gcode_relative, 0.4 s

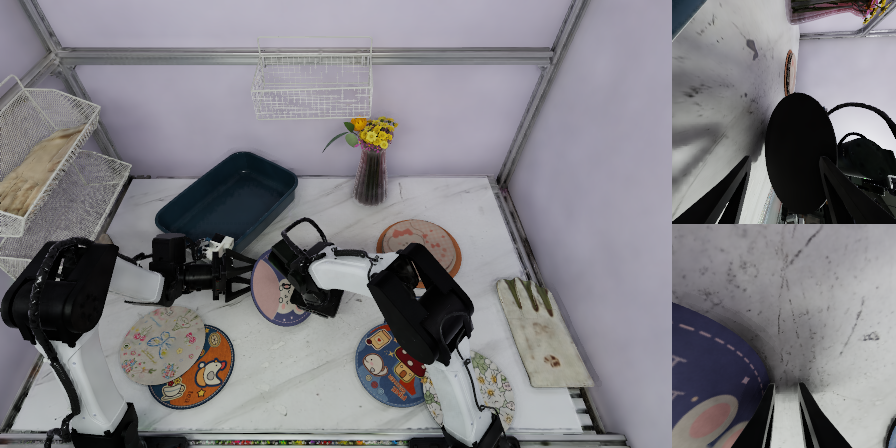R 306 -33 14, 23 -6 -97, -34 -94 -2, 22. L 349 118 80, 20 -95 -23, 5 -22 97, 70. Camera -129 -74 824, 64 1 -76, 0 -100 0

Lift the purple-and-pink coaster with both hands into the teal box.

T1 G91 G1 X-0.2 Y-1.3 Z-0.2 A-0.2 B0.1 C-0.1 S23.0
T2 G91 G1 X-8.5 Y-4.8 Z-5.2 A-2.7 B3.5 C-0.4 S70.3
